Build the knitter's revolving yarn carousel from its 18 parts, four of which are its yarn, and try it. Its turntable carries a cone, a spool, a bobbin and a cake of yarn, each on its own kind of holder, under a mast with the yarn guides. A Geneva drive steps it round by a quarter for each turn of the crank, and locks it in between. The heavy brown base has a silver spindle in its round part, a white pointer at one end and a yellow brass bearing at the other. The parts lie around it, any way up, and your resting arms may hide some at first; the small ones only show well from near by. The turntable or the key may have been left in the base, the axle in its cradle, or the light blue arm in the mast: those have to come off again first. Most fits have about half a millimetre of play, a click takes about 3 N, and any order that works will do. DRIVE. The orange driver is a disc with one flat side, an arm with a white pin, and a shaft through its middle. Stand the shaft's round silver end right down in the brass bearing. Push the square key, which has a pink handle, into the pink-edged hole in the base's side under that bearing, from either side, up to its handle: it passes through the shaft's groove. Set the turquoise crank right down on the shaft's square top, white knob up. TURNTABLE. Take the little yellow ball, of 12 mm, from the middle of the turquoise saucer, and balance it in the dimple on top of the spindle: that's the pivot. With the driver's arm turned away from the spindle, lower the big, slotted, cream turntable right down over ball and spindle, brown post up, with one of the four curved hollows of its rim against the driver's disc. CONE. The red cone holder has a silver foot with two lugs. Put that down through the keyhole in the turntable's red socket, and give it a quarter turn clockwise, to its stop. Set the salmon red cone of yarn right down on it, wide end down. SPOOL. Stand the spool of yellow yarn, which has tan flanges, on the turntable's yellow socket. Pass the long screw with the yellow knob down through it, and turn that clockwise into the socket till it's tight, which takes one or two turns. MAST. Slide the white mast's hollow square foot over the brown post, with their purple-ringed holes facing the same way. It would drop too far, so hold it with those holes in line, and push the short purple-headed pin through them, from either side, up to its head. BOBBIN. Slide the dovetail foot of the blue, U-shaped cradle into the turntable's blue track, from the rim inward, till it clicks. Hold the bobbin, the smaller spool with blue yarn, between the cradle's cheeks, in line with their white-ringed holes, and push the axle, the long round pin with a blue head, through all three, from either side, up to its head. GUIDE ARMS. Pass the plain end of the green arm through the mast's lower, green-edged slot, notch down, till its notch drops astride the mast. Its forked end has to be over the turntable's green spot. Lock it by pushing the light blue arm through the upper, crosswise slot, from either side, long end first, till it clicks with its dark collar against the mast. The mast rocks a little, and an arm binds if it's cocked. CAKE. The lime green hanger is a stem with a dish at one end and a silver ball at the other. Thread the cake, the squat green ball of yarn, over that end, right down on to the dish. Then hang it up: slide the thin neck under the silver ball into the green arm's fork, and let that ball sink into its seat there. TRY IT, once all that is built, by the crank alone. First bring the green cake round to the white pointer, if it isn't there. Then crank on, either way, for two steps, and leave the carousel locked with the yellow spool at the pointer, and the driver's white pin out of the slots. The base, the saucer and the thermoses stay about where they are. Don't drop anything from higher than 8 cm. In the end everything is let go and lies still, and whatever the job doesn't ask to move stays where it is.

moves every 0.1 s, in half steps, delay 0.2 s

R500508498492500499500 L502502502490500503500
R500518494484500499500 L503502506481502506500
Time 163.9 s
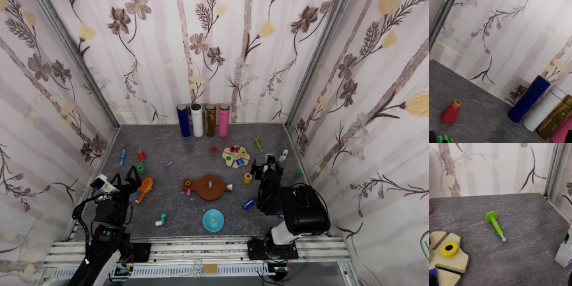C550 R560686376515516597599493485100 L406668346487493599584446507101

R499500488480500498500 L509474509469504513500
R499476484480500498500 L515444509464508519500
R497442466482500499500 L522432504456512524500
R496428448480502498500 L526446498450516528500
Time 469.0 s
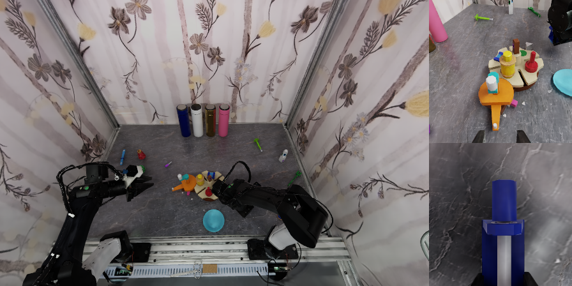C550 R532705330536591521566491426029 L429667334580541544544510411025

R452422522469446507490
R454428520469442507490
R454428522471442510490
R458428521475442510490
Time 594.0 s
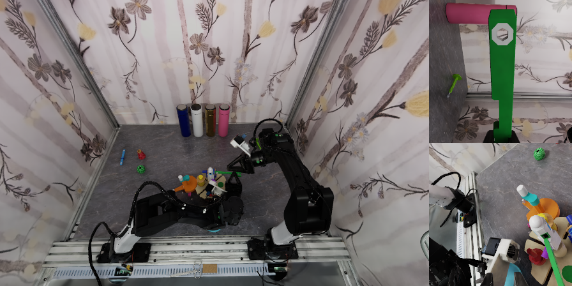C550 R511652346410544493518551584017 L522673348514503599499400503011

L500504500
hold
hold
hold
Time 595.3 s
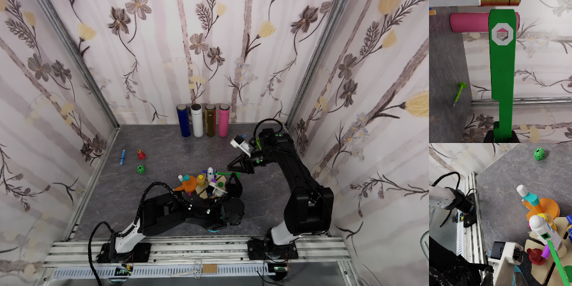C550 R511652346410544493518551584017 L522677350509502600504400502011

L494482501
L494482501
L494482500
L494482500
L496482500
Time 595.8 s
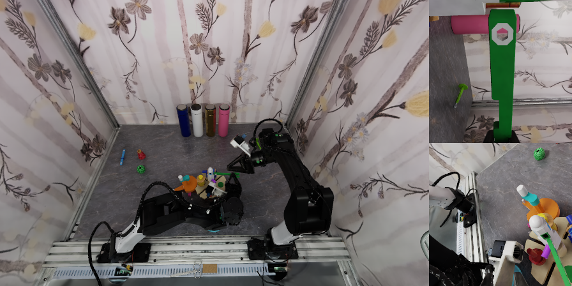C550 R511652346410544493518551584017 L521678350508502600504400502011

L496480500
L498484500
L500490500
hold
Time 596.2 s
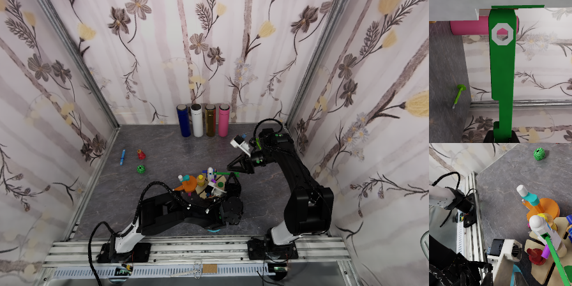C550 R511652346410544493518551584017 L521676350508502600502400502011

hold
hold
L500500500
L498500500
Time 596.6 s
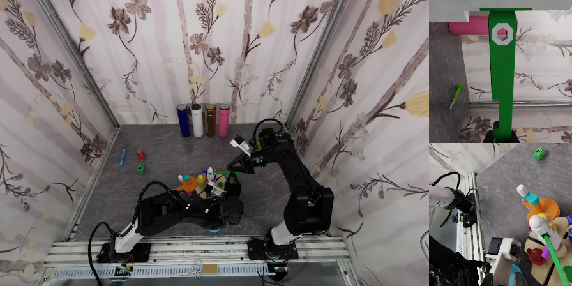C550 R511652346410544493518551584017 L521675350508502600501400502011

L496500500
L494500500
L492500499
L492498499
L490498501
L490498501502498498490
L490500501
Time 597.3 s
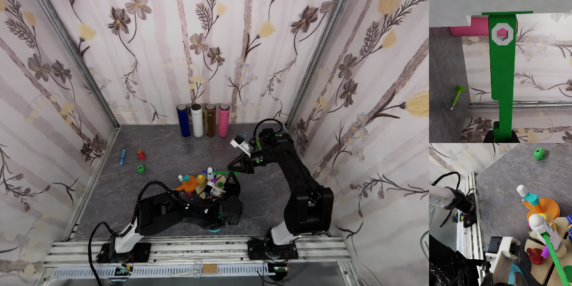C550 R511652346410544493518551584017 L520675350508502600502400502011

L490500501
L494502501
L496502500
L496502500
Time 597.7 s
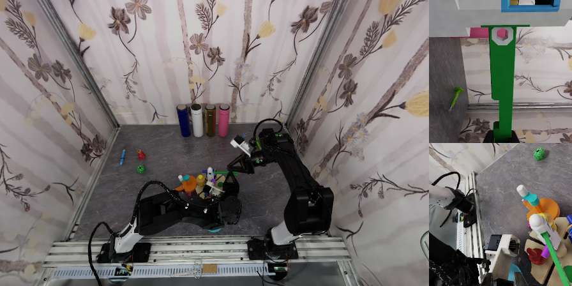C550 R511652346410544493518551584017 L519675350507501600501400501011

hold
hold
hold
hold
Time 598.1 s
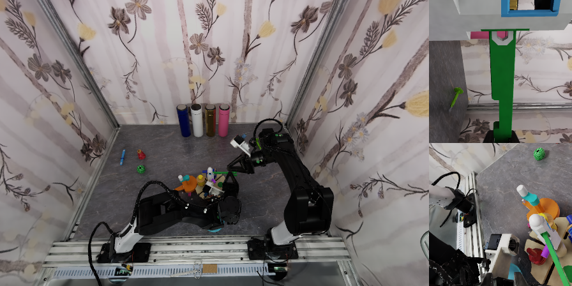C550 R511652346410544493518551584017 L518675350507501600501400501011

hold
hold
L496502502498498500490
L492502503496496500490
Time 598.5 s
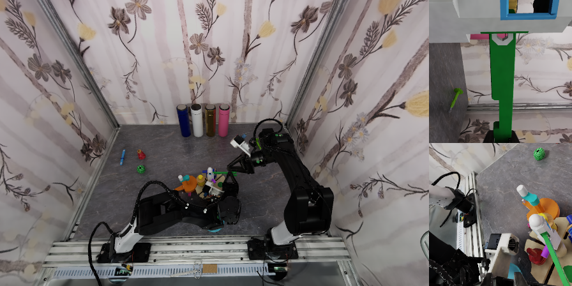C550 R511652346410544493518551584017 L518675350507501600501400501011

L488502505498494498490
L486500505498492498490
L482500504498492498490
L480500504498494498490
L478500504498494498490
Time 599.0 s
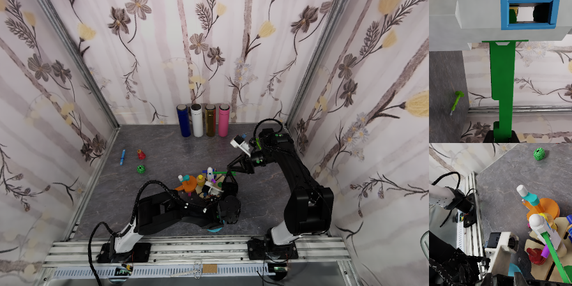C550 R511652346410544493518551584017 L517675350505502600501400502011

L480500504500494498490
L480500504
L478500504
L474502504
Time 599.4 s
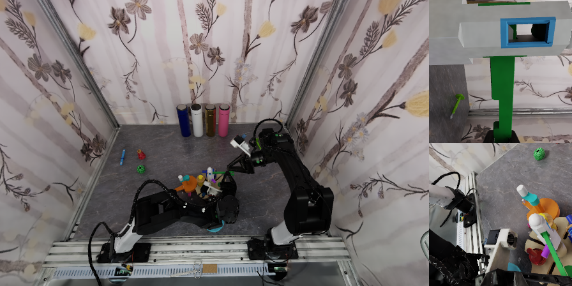C550 R511652346410544493518551584017 L515675351504502600501400502011

L469502505
L473502506498494498490
L471502506498494498490
L471500506498494498490
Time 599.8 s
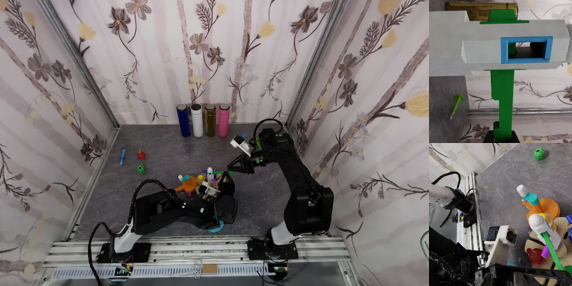C550 R511652346410544493518551584017 L513675351505502600501400501011

L475502506498494498490
L477502506500494498490
L480500504
L482502502
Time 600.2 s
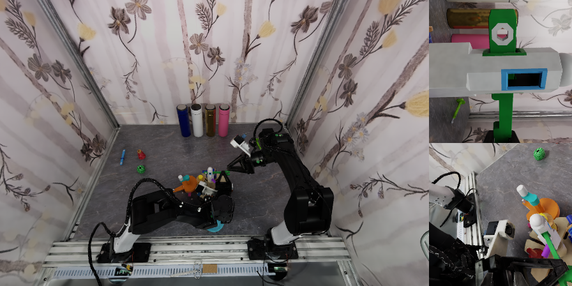C550 R511652346410544493518551584017 L510675351503502600501400502011

L480502504
L478502504
L475502506
L473504506498494500490
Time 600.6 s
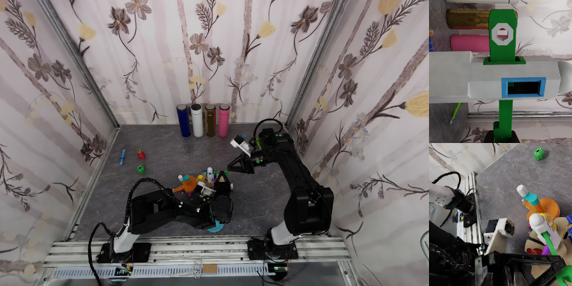C550 R511652346410544493518551584017 L509675351504501600500400501011

L473504506498494500490
L473504506498494500490
L473504506498494500490
L475502506498492500490
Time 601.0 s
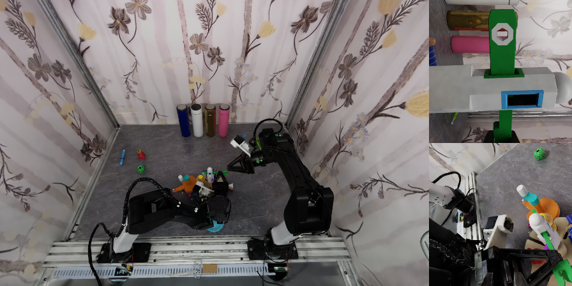C550 R511652346410544493518551584017 L507675351505502600501400502011

L479502506498492500490
L483502507500494498490
L492502505500496498490
L498500504500498498490
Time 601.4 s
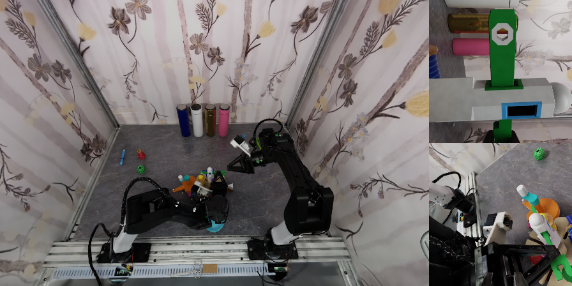C550 R511652346410544493518551584017 L506675351505502600501400502011

L504500502500502500490
L504500502
L508500499500504500490
L510500497500508500490
L510500497500508500490
L508500497500506500490
L508500497
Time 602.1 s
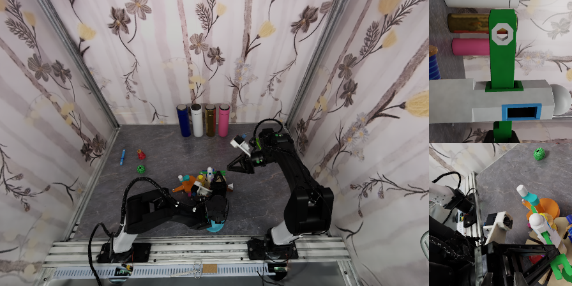C550 R511652346410544493518551584017 L505675351505502600501400502011

L508500497
L508500499
L508500499
L506500499
L506500499
L506500499
L504500498
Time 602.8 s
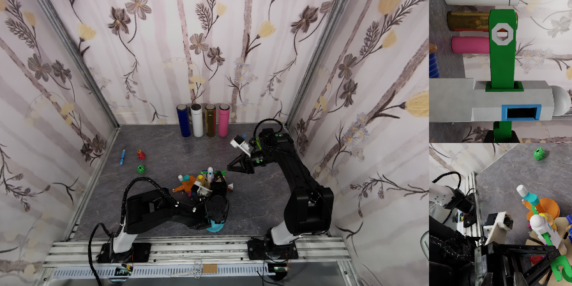C550 R511652346410544493518551584017 L506675351506502600501400502011

hold
hold
hold
L496504502498498504490
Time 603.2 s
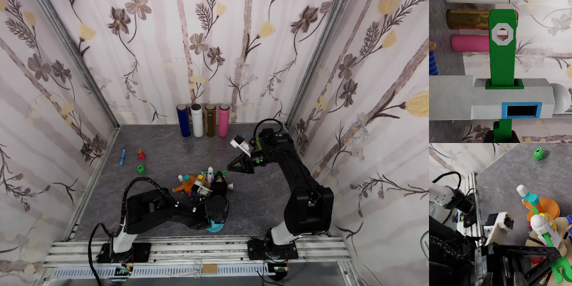C550 R511652346410544493518551584017 L506675351507502600501400502011

L490506503495496508490
L486510505495492512490
L484510505495492512490
L479508506497490510490
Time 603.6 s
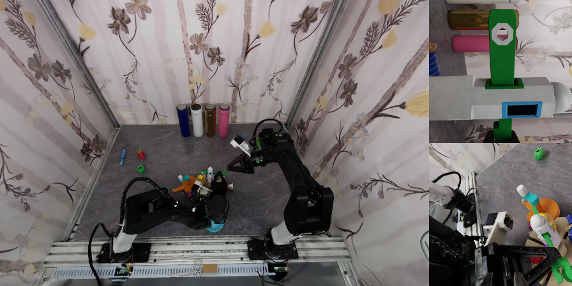C550 R511652346410544493518551584017 L506676351507503600504400503011

L475504508500490506490
L473504508500490504490
L473504508500490504490
L473504508500490504490
